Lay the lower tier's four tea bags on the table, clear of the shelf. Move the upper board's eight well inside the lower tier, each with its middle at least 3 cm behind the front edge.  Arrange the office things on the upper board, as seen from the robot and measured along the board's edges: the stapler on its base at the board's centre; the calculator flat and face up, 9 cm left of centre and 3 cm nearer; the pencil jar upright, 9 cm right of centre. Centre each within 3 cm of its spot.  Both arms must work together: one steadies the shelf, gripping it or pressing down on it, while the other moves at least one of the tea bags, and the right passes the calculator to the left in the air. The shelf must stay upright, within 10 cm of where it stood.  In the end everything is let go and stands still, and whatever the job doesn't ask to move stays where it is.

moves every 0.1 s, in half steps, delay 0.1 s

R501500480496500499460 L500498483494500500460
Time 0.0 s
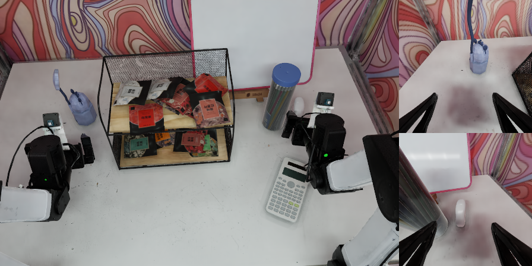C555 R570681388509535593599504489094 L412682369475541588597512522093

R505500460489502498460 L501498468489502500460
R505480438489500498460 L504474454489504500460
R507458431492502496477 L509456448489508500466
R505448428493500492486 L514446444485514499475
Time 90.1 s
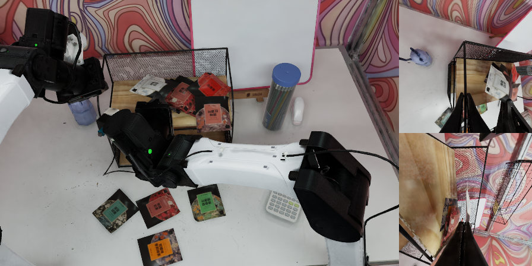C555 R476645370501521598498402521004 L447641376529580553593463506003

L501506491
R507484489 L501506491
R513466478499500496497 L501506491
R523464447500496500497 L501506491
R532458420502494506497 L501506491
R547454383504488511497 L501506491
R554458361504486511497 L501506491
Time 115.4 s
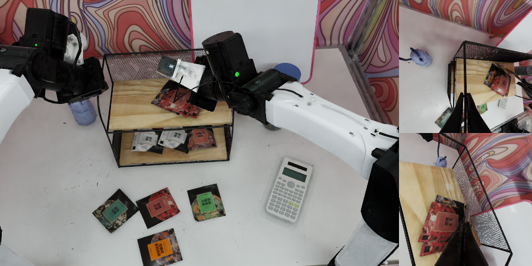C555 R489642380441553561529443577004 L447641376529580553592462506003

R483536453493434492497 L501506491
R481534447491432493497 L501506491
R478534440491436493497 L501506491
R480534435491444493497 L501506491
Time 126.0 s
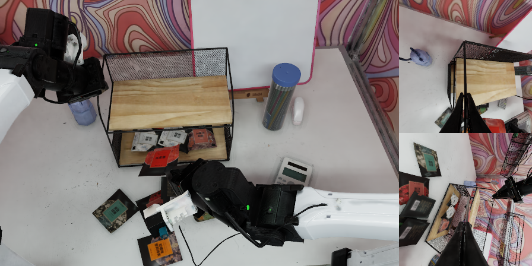C555 R482659329437539567472408527004 L447641376529580553592462506003

R487570522521566535497 L501506491
R486552524520562537497 L501506491
R475520548519544534497 L501506491
R462508565516528526497 L501506491
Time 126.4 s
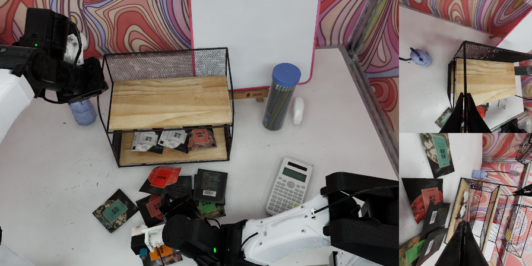C555 R479681329453533582477406525004 L447641376529580553592462506003

R455480593513516525497 L501506491
R458466618514510520497 L501506491
R462464629513506517497 L501506491
R459470628511502513497 L501506491
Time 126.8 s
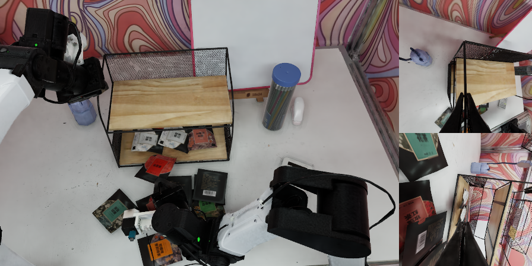C555 R474683344457527586485404523004 L447641376529580553592462506003

R460488623507500506497 L501506491
R465502619502500499497 L501506491
R471514602496502499497 L501506491
R478526587487502500497 L501506491
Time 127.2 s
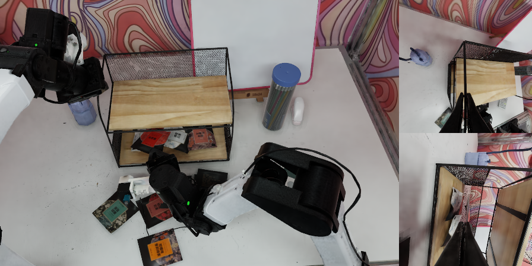C555 R469683361458526587486403522004 L447641376529580553592462506003

R487528558486504497497 L501506491
R495526540485506495497 L501506491
R503514525490506497497 L501506491
R504506518494506500497 L501506491
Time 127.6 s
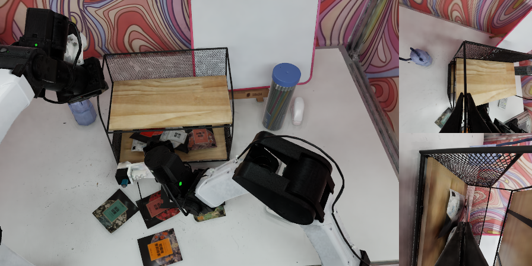C555 R466687369458533585484406529004 L447641376529580553592462506003

R505504515498508501497 L501506491
R508504516498508501497 L501506491
R508504516498508501497 L501506491
R505504515498506501497 L501506491
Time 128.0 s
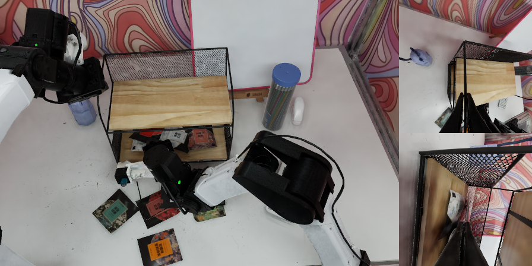C555 R466687370458533585484406529004 L447641376529580553592462506003

R507504514498506501497 L501506491
R506504511 L501506491
R507504506 L501506491
R505504502 L501506491
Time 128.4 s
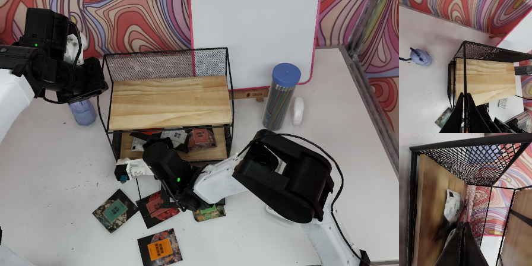C555 R466687371459533585486406530004 L447641376529580553592462506003

R505504502 L501506491
R505504502 L501506491
R504504501 L501506491
R504504501 L501506491
R504504501 L501506491
R504504501 L501506491
R504504501 L501506491
R504504501 L501506491
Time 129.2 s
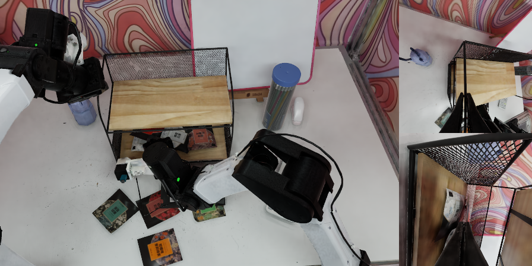C555 R467687371460533585486406530004 L447641376529580553592462506003

R502504499 L501506491
R502504499 L501506491
L501506491
L501506491
L501506491
L501506491
R517492481499504498529 L501506491
R532482460497508497529 L501506491
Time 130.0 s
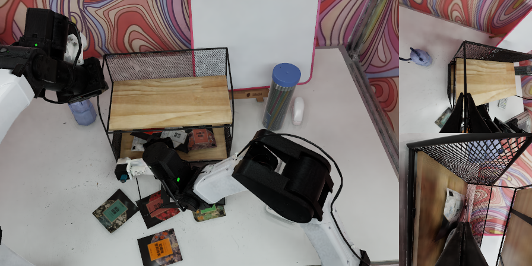C555 R467688371461534586485406531011 L447641376529580553592462506003

R547470425497510497520 L501506491
R546436400502510506500 L501506491
R544428375503512508500 L501506491
R540418370505516513500 L501506491
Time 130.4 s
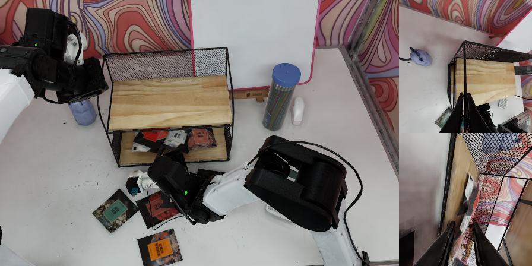C555 R478690358470540586478409535031 L447641376529580553592462506003

R545430377504520518500 L501506491
R555452384505522519500 L501506491
R570494394504522516500 L501506491
R575524398502520512500 L501506491
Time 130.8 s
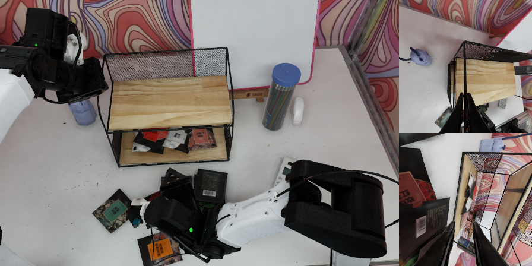C555 R485685338475539589483408535031 L447641376529580553592462506003

R563526415503516514500 L501506491
R545518430502514518500 L501506491
R518510468501508519500 L501506491
R500514494497504516500 L501506491
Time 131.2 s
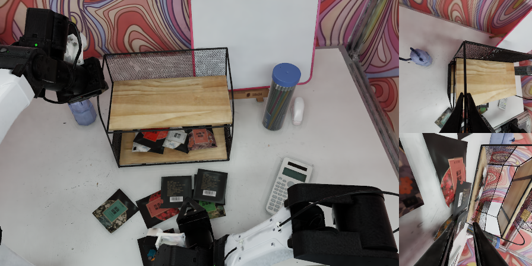C555 R493692326479538590485408536031 L447641376529580553592462506003

R495510504498502511500 L501506491
R488498502498500513500 L501506491
R484488497499498515500 L501506491
R483484495499498515500 L501506491
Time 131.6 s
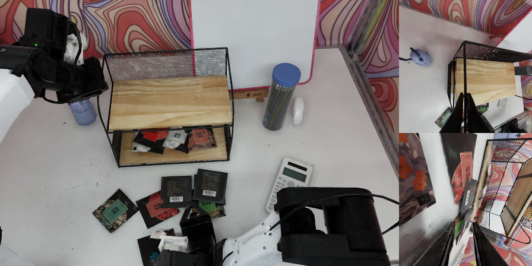C555 R494695327481538590485408536031 L447641376529580553592462506003

R486486497498498513500 L501506491
R488486496498498513500 L501506491
R488488496500498511500 L501506491
R490490495499498509500 L501506491
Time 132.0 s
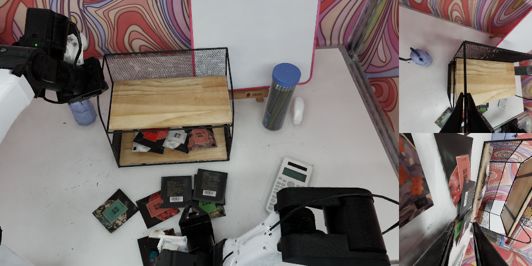C555 R493694327480538590487408536031 L447641376529580553592462506003

R490490497498498507500 L501506491
R495492498 L501506491
R496492499 L501506491
R497494499 L501506491
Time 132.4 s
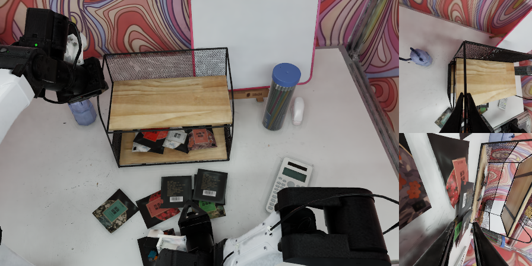C555 R493693327479538590490407536031 L447641376529580553592462506003

L501506491
L501506491
L501506491
L501506491
R496512506494500496515 L501506491
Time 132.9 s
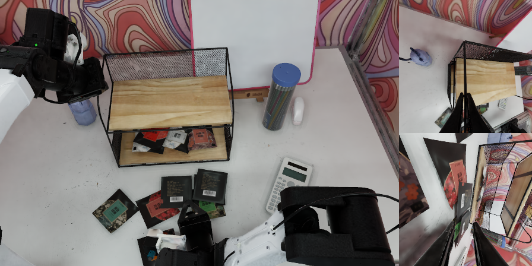C555 R492693326478538590490407537031 L447641376529580553592462506003

R491522512489500493515 L501506491
R485516518492500495508 L501506491
R484510525495498498500 L501506491
R484510527 L501506491
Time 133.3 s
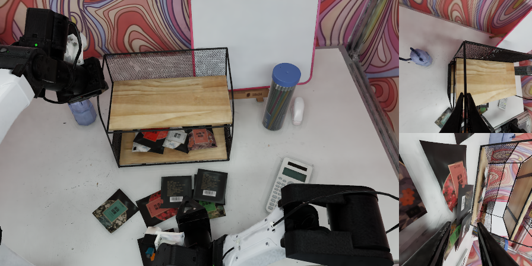C555 R491694328478541589491409540045 L447641376529580553592462506003

R484510525 L501506491
R484510525501498496500 L501506491
R484512525500498494500 L501506491
R482510526501498496500 L501506491
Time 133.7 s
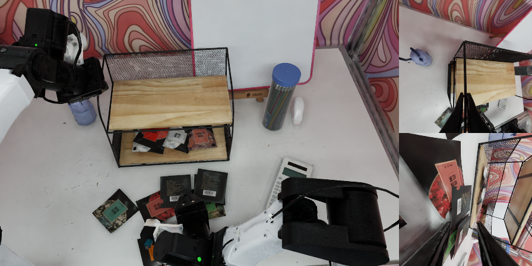C555 R490694332478541588491409540045 L447641376529580553592462506003

R480508527 L501506491
R484508525502500495500 L501506491
R490508525 L501506491
R492510518 L501506491
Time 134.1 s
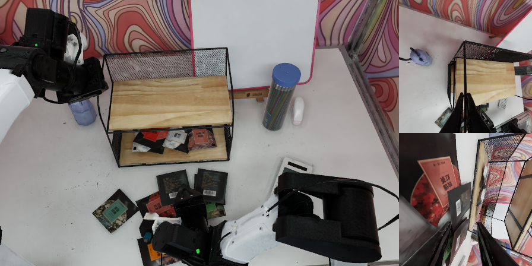C555 R489694335478541589491409540045 L447641376529580553592462506003

R493510511 L501506491
R491510505 L501506491
R492512503 L501506491
R493512505 L501506491
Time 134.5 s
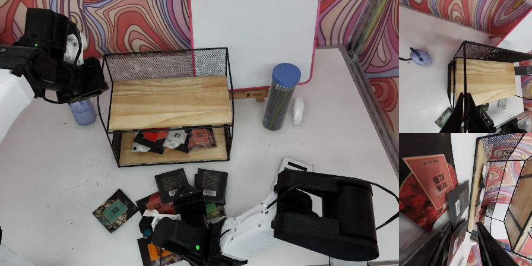C555 R489693337479541589491409540045 L447641376529580553592462506003

R493512505 L501506491
R495510504 L501506491
R499508503 L501506491
R501506502 L501506491
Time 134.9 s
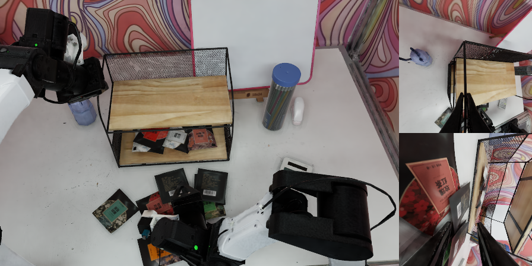C555 R488694337478541589490409539045 L447641376529580553592462506003

R503504501 L501506491
R503504501 L501506491
R504504499 L501506491
R504504499 L501506491
R504504499 L501506491
R504504499 L501506491
R504504499 L501506491
R504504499 L501506491
R504504499 L501506491
R504504499 L501506491
R502504499 L501506491
R502504499 L501506491
L501506491
L501506491
L501506491
L501506491
R495502508 L501506491
R485500516498498501500 L501506491
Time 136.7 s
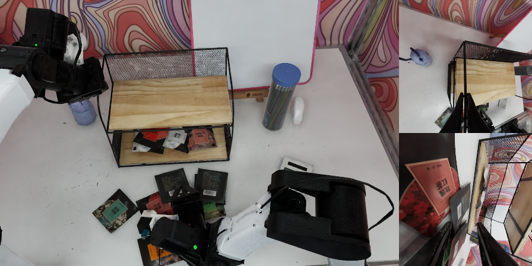C555 R488694337479541589490409539045 L447641376529580553592462506003

R483500523 L501506491
R484500527 L501506491
R490502525 L501506491
R495502521500500500500 L501506491
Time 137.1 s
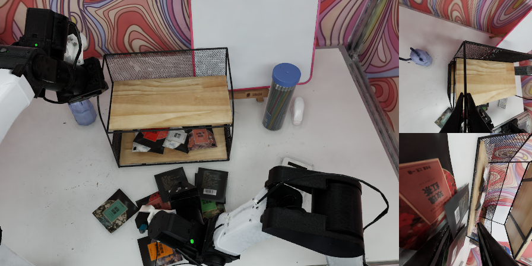C555 R487695340480541589490409540045 L447641376529580553592462506003

R497500514 L501506491
R495500508 L501506491
R495500504 L501506491
R497502503 L501506491
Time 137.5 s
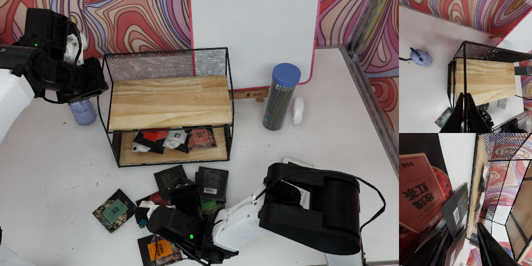C555 R487695342480541589491409540045 L447641376529580553592462506003

R496500501 L501506491
R496500501 L501506491
R496500501 L501506491
R496500501 L501506491
L501506491
